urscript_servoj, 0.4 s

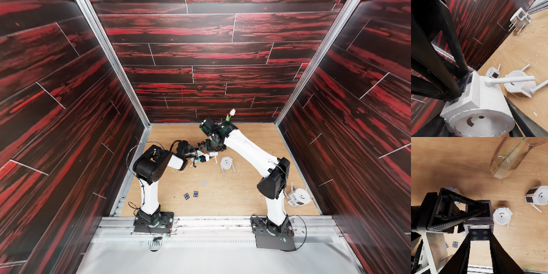R joints 45 119 122 -78 10 35, 335 1 202, 31 7 -95, 15 -99 -2, 32. L joints -22 116 46 70 55 55, 360 7 150, 21 -98 0, -56 -12 -82, 72. Camera -58 26 795, 63 4 -78, 5 -100 -1
servoj([0.7893, 2.0701, 2.1347, -1.3546, 0.1771, 0.6181]) # right
rq_move(169) # right
servoj([-0.3904, 2.0320, 0.8056, 1.2158, 0.9558, 0.9637]) # left
rq_move(60) # left

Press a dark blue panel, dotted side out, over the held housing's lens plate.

servoj([0.7893, 2.0695, 2.1334, -1.3491, 0.1774, 0.6181]) # right
rq_move(198) # right
rq_move(171) # left
